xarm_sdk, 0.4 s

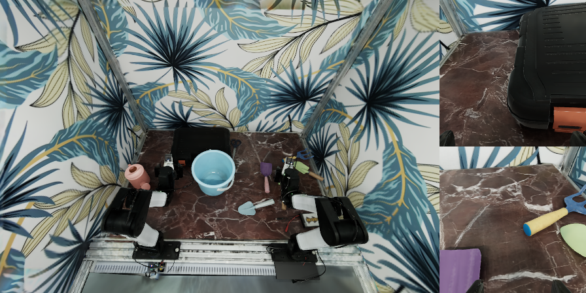R 384 -320 94, 89 -21 -41, -20 -98 6, 53. L 390 310 98, 91 21 -35, 16 -97 -17, 93. Camera -97 47 886, 62 -1 -78, 1 -100 3
right.set_servo_cartesian([384.0, -320.5, 94.2, 171.1, -65.5, -3.6])
right.set_gripper_position(485)
left.set_servo_cartesian([390.0, 309.6, 98.4, -154.0, -67.2, -14.7])
left.set_gripper_position(850)

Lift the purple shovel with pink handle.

right.set_servo_cartesian([371.2, -295.2, 76.3, 175.9, -47.6, -6.4])
right.set_gripper_position(468)
